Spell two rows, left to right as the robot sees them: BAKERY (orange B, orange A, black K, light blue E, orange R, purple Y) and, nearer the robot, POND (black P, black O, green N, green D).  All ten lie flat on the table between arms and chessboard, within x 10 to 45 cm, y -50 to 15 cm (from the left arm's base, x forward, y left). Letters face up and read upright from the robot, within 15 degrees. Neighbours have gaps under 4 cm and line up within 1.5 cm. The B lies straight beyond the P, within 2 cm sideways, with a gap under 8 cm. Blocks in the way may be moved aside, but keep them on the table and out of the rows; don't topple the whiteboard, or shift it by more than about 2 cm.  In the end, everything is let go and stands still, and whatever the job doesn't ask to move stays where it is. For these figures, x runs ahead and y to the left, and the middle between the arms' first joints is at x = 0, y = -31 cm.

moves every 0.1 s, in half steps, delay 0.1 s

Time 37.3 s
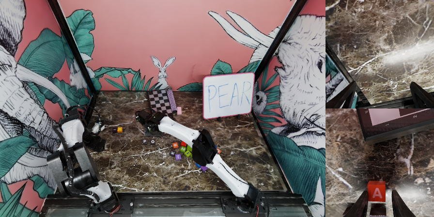C551 R491712373496594534600505497039 L415695341503600508594500466092

R513390505512468503500
R534418504504438483510
R560454498493414463510
R583478489485392451506
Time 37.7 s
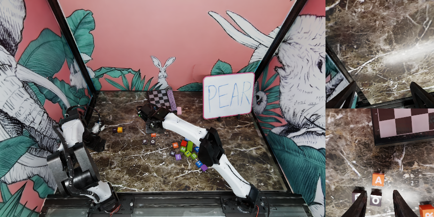C551 R492700372492593536599503515046 L415695341503600508594500466092

R593482490482382448500
R594476486482374456500
R589470483482368463500
R585470480482364471500
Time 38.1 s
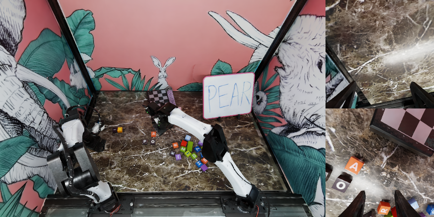C551 R506702372501597524576483563049 L415695341503600508594500466092

R580470483483362475500
R578474482484360480500
R576476484483360484500
R574482483482360487500
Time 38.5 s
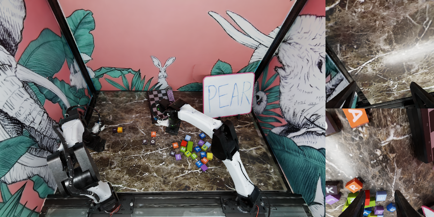C551 R520700370505599515521484597049 L415695341503600508594500466092

R574486485482360491500
R574506483481360495500
R572522483480362497500
R560532482481378502500
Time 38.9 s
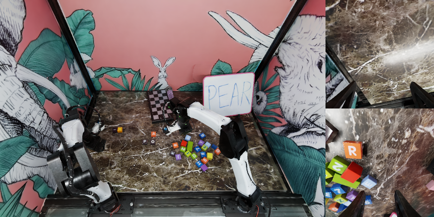C551 R533702369506600507458496591049 L415695341503600508594500466092

R545534484485394504500
R523526489489424510500
R511520490493446511500
R499508494497468512500
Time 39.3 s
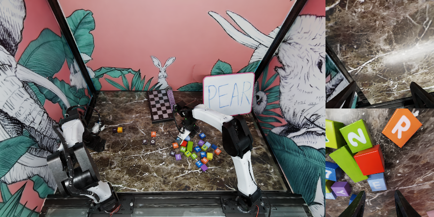C551 R542710368507600500422505562049 L415695341503600508594500466092

R498504491497482512500
R500498492498490510500
R500492490496494509500
R503490488496496507500
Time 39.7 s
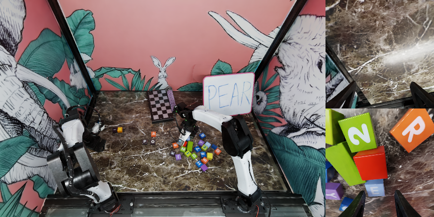C551 R541713368505600502416503554049 L415695341503600508594500466092

R503488486494498507500
R505488487494498507500
R506488485494500507500
R505488487495500505500
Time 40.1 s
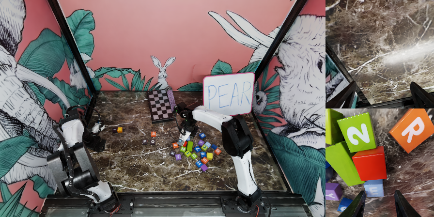C551 R541713368504600501416503553049 L415695341503600508594500466092

R502488490
R499492494
R501498494
R503500495
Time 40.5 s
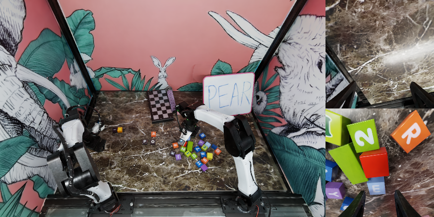C551 R541711367502600500415501553049 L415695341503600508594500466092

hold
hold
hold
hold
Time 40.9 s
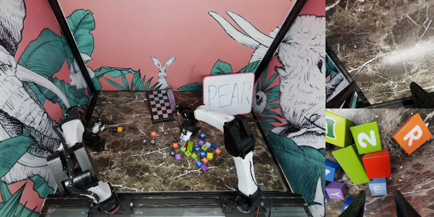C551 R541711367502600499415502553049 L415695341503600508594500466092

R504506501
R506510499
R506518499
R501524502
R496530507
R493534511
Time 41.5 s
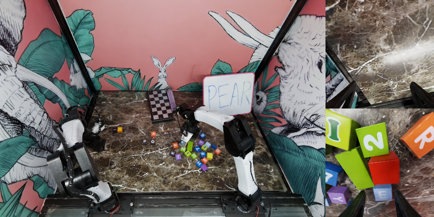C551 R543713365503600497416504554049 L415695341503600508594500466092

R495528511
R494522509
R496518507
R497516505
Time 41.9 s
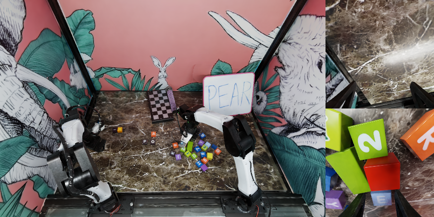C551 R543715366502600499416502554049 L415695341503600508594500466092

R499516506
R499508504500500500472
R499500504500500500472
R500496502500500500483
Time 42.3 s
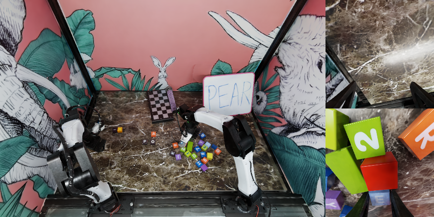C551 R542715366502600500416501554032 L415695341503600508594500466092

R500492502500500500490
R500474502500500500490
R500454502500500500490
R500428502
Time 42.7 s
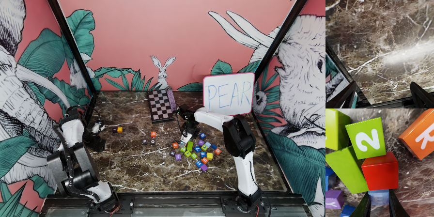C551 R542715366502600499416502554029 L415695341503600508594500466092

R500408502
R500404498500502500490
R501408494500506500490
R494438492498532500490
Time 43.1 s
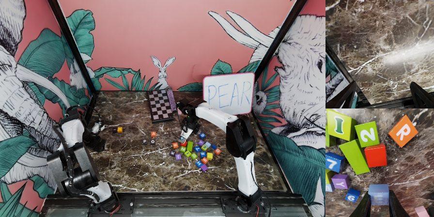C551 R541704368501600501415500553029 L415695341503600508594500466092

R485464492496556499490
R470482497496590499490
R458492502498616501490
R447508499496632501490
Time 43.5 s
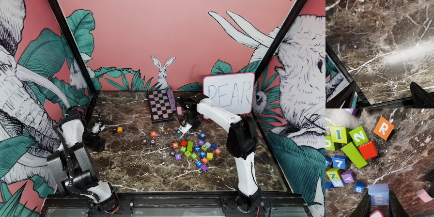C551 R539696370500600503433498574029 L415695341503600508594500466092

R445518497493640502490
R445516499493646502490
R446512503493648502490
R445510507495650503490
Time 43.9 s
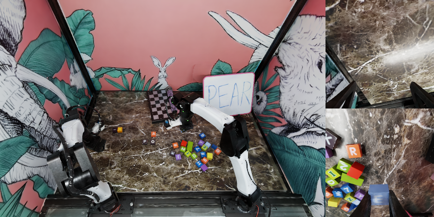C551 R531696371499600503491497600029 L415695341503600508594500466092

R445512505495650505490
R446516501494650507490
R446518501494650507490
R444536503494648509490
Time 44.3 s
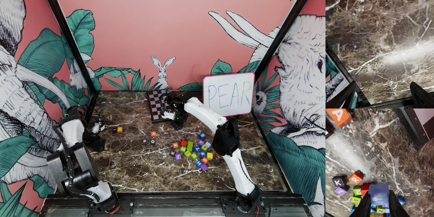C551 R524696373498600504557498582029 L415695341503600508594500466092

R441554504494646509490
R450570502493628504490
R451572509495612503490
R461564509499580504490
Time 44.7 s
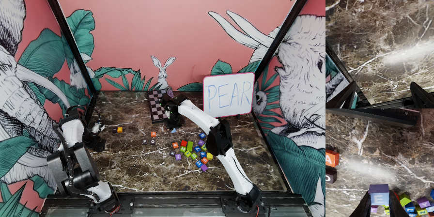C551 R517703373499600501595501530029 L415695341503600508594500466092

R469554509501554504490
R478542507503532503490
R482536508503518503490
R485532504504510501490
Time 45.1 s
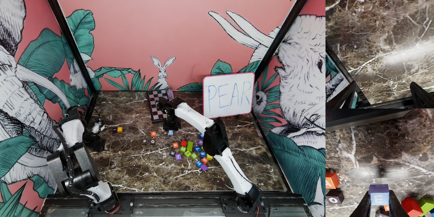C551 R515709373498600501600502504029 L415695341503600508594500466092

R485526504504506501490
R485518504504506501490
R485512504
R485512503
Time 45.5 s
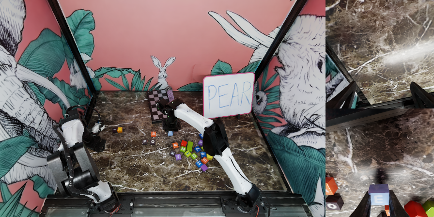C551 R515711373498600501600502502029 L415695341503600508594500466092

R485512503
R489512502
R493512502
R497510503
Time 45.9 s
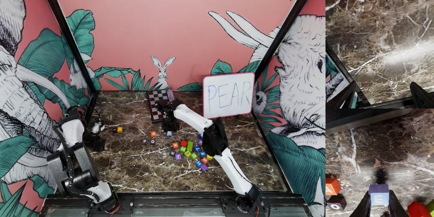C551 R513711373497600502600503500029 L415695341503600508594500466092

R501506504
R503500505
R501494504
R501492504
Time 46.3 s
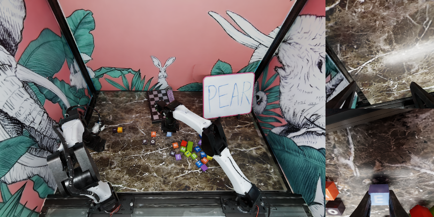C551 R513713373498600501600502500029 L415695341503600508594500466092

R501494502
R502494500
R502496500
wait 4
R499498496
R496500491
R496504491
R496506491
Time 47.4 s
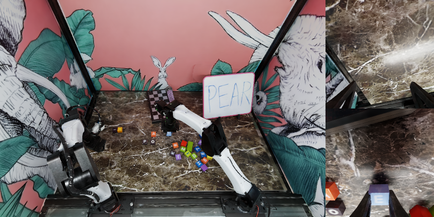C551 R513713374498600502600502500029 L415695341503600508594500466092

R495502495
R497500497
R497500497
R497500497
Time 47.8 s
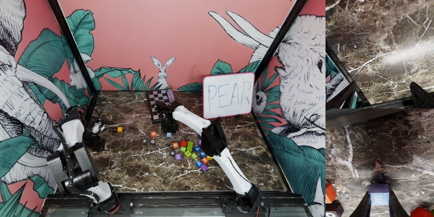C551 R513715373498600502600502500028 L415695341503600508594500466092

R497496497501500502514
R497494497501500502511
R497490495502500500507
R497482495
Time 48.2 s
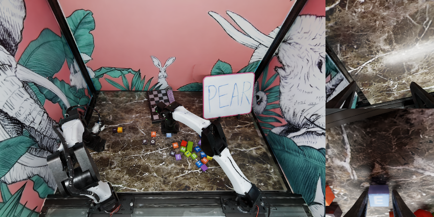C551 R513716373499600501600501500039 L415695341503600508594500466092

R497464495
R497444495
R497418497507498506500
R499406496510498511500
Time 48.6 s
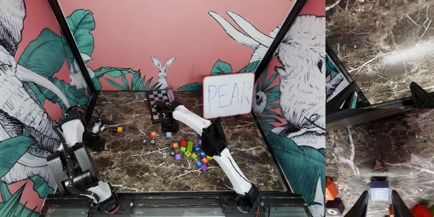C551 R512711374497600504600503500039 L415695341503600508594500466092

R506420483507480506500
R510428478506464501500
R514452466499428494509
R521476456494398484509
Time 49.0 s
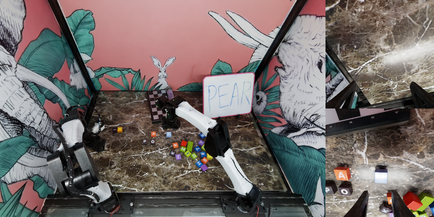C551 R513702373495600506599505509041 L415695341503600508594500466092

R525490446492376482505
R526490443495364486500
R527486441496356491500
R523476450500352498500
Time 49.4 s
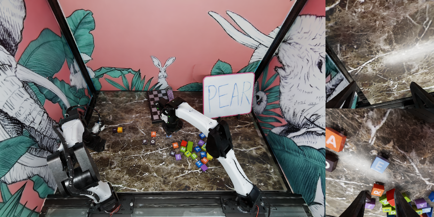C551 R517703365502600499580499560047 L415695341503600508594500466092

R512484460503352505500
R511504462502354507500
R506524468501372506500
R502536476501388506500
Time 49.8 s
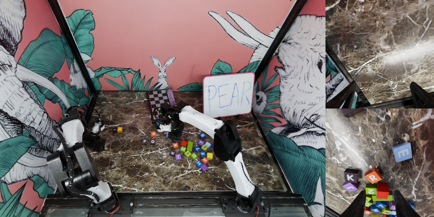C551 R522703358505600497524502597047 L415695341503600508594500466092

R493532488502420509500
R492526492504446509500
R486510499506468510500
R488502499506480510500
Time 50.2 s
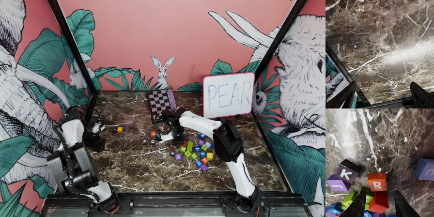C551 R524711355506600497487504599047 L415695341503600508594500466092

R488492499504488509500
R491490494502492507500
R494486492501494506500
R494486490499494506500
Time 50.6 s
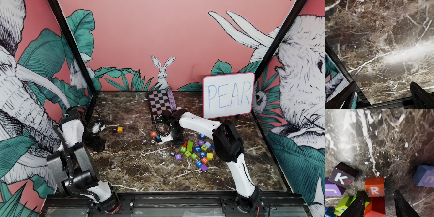C551 R523713356504600499483501598047 L415695341503600508594500466092

R497486489499494504500
R497486489499496504500
R497488489
R496492493
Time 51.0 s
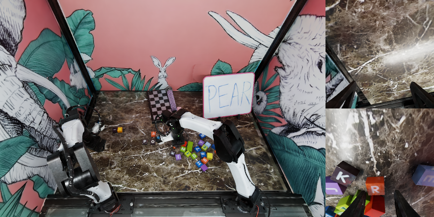C551 R523712356504600500481501598047 L415695341503600508594500466092

R497498495
R499502496
R499502496
hold
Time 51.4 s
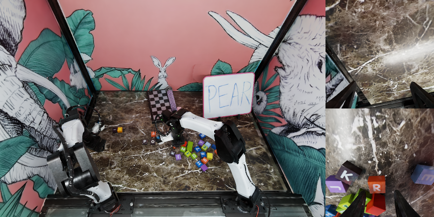C551 R522711355503600500480500598047 L415695341503600508594500466092

hold
hold
R499506496
R500512492
R498520491
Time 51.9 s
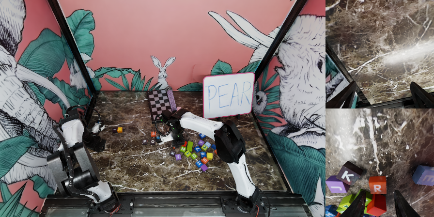C551 R522711355503600499480501598047 L415695341503600508594500466092

R497526497
R495530505
R494534509
R494528507
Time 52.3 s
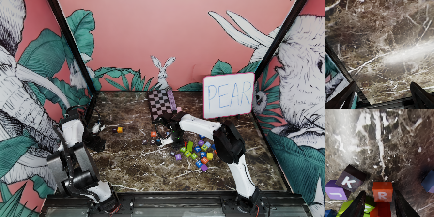C551 R523715353503600499479502598047 L415695341503600508594500466092

R494522507
R497516505
R499516504
R500516502
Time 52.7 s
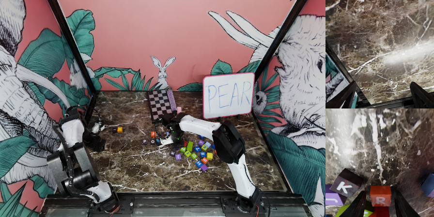C551 R522716354502600500479500598047 L415695341503600508594500466092

R500506502498502500473
R501498502498502500473
R501494502498502500484
R501490502499502498491
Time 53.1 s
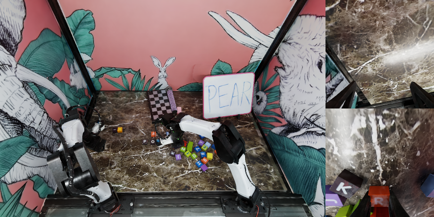C551 R522716354502600500479500598029 L415695341503600508594500466092

R501470502499502498491
R501452502500502500491
R501430502
R502414500
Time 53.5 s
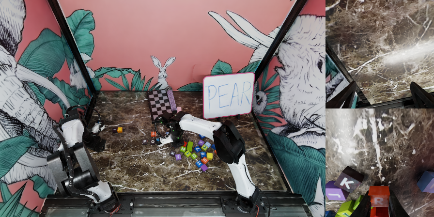C551 R522713354502600499479501598028 L415695341503600508594500466092

R501410502500504500490
R503416503502508500490
R511442507500532500490
R516464512499554498490
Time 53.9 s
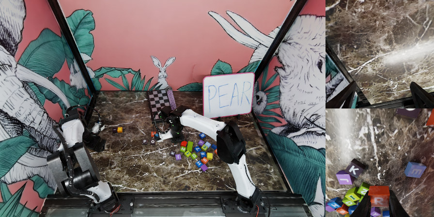C551 R521703355501600500481500598028 L415695341503600508594500466092

R516476527498586500490
R513482540498610500490
R517494549498626500490
R520508552495636497490
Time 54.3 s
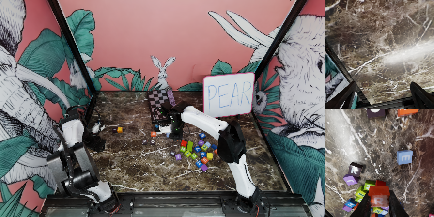C551 R520698358499600501518499598028 L415695341503600508594500466092

R522518546493638496490
R518516545493640496490
R518532545495638497490
R518548545495638497490
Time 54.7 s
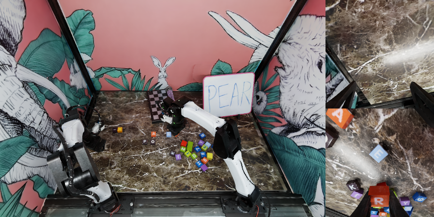C551 R522699366500600500573500568028 L415695341503600508594500466092

R519562540495622497490
R513566540499606498490
R508560535502576499490
R505556528502552499490
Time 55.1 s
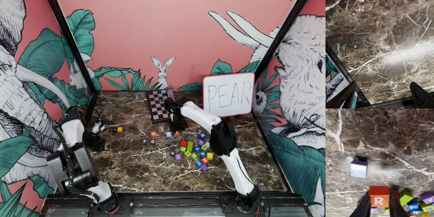C551 R524706370501600497598500519028 L415695341503600508594500466092

R505550520502530499490
R508546518501518496490
R508534516501512496490
R508526516501510496490
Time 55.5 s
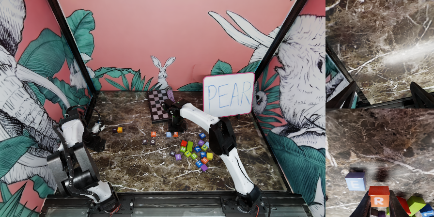C551 R523711371500600498600500505028 L415695341503600508594500466092

R511520515501508496490
R511518515501506496490
R511518515501506496490
R511518513501506496490
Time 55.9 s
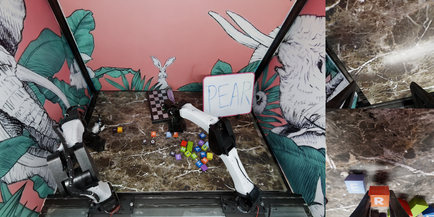C551 R523712371500600498600500503029 L415695341503600508594500466092

R511514513
R507506512
R504500509
R501498504
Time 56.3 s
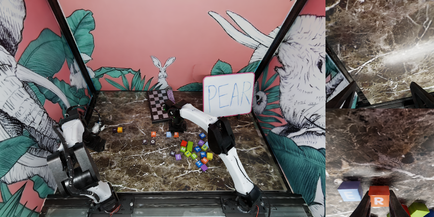C551 R524714372501600497600499501029 L415695341503600508594500466092

R499498504
hold
hold
hold
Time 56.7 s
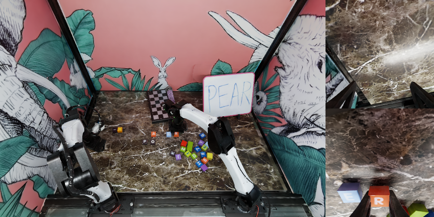C551 R524714373501600498600499501029 L415695341503600508594500466092

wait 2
R502502500
R504506501
R504506501
R504508499
R505510497
R505510495
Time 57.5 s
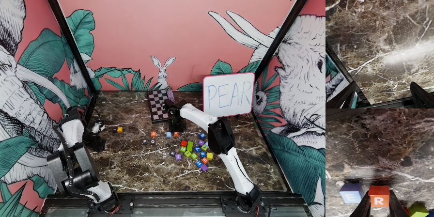C551 R524714374501600499600499501029 L415695341503600508594500466092

R507510496498498500514
R508508494499498498511
R508502492497498497507
R508496494
